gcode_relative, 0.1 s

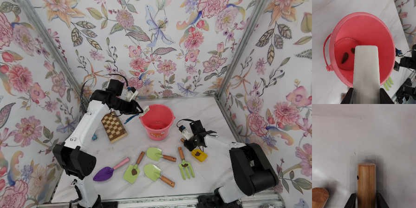R 314 -206 20, 31 24 -92, 59 -81 -2, 27. L 406 77 267, 23 -63 -74, -39 -76 52, 33. Camera -58 -13 822, 68 -1 -73, -5 -100 -3

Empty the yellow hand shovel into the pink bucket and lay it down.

T1 G91 G1 X-0.8 Y0.1 Z-0.8 A0.0 B0.0 C0.0 S25.3
T2 G91 G1 X0.0 Y0.0 Z0.0 A0.0 B0.0 C0.0 S0.0
